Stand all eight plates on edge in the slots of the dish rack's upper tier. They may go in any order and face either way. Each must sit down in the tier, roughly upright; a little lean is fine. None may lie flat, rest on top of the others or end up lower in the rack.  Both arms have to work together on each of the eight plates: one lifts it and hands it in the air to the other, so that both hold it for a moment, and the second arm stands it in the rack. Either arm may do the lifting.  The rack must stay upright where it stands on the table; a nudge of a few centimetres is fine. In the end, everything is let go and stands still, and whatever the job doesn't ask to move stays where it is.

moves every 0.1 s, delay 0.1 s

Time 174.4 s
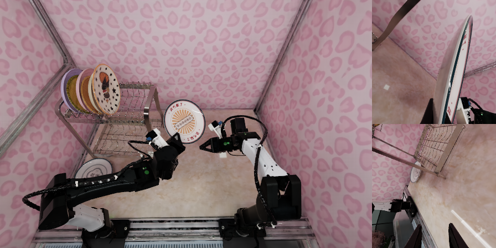C550 R515671356413547514548577541032 L489643360518514597558419501007

R467531470482507492500 L479458510502494516494
R467532471482508491500 L478459510502494516494
R479529478483508492500 L481470507501495513494
R480530480484509491500 L481469507501494512494
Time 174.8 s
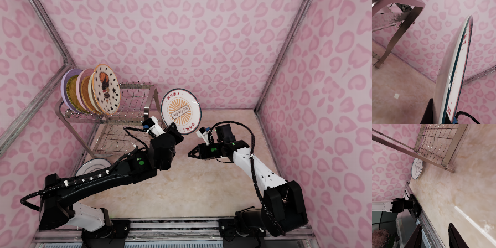C550 R503674350414550510550578538032 L486632363513513598568427501007

R478532479485509491500 L480468507501494513494
R471534474485509490500 L478461509502494513494
R480532477486508491500 L481471508501494510494
R482531482487510491500 L481474508501494512494
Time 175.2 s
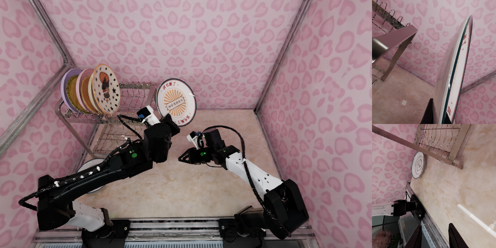C550 R491676344415552508551579533032 L481619365507511599575434502007

R480532483488510490500 L481477509500495514494
R473536479488510490500 L479470511500494515494
R481537481488508490500 L484477509500495512494
R483541485487510489500 L483478509499495512494
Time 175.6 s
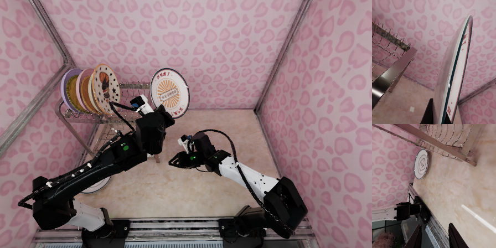C550 R482676340415551509552580531032 L476611367503510599581442504007

R480542487487511488500 L482481510498495514494
R473543484488511488500 L478476512498494516494
R481538485489509489500 L482481509499495512494
R481531491491510490500 L480482508498495513494
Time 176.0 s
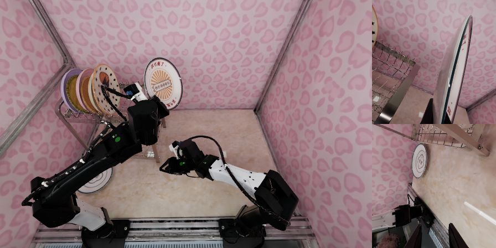C550 R472681335416554508554580524032 L470601370497509600586450507007

R477527494493511491500 L478484509497495515494
R469530492493511491500 L473479512497494516494
R479531490493509491500 L479485509497496512494
R481532493493510491500 L479488508496496513494
